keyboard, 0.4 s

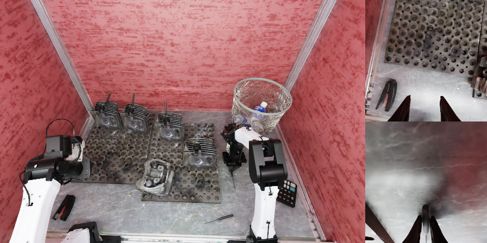R 237 867 468, 0 98 -19, 100 0 1, 8. L -373 676 365, -6 87 48, 99 0 12, 36. Camera 882, 0 74 67, 100 0 0

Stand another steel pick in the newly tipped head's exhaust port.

R> a7 r72 s2 i3 q2 j1 x8
